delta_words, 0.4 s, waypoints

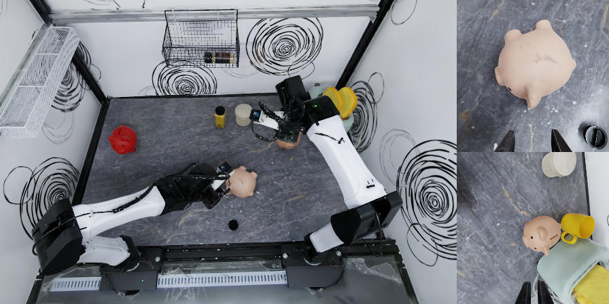R 171 633 462, -2 88 48, 25 -46 85, 8. L -33 784 314, 50 77 40, 62 1 -79, 33. Camera 915, 0 86 51, 100 0 0

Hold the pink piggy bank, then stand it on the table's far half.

R right 0 close 1 L right 32 down 45 away 26 tipaway 0 open 1
